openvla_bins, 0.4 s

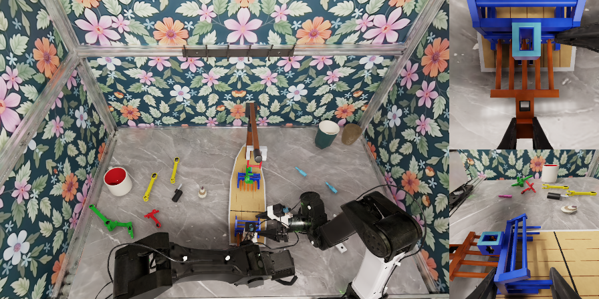R 119 253 877, -96 11 24, 7 -77 63, 55. L 69 342 804, 1 24 97, 100 6 -3, 18. Camera 900, 0 -63 -78

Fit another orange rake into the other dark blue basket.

128 128 128 128 128 128 116 128 126 131 128 128 128 13
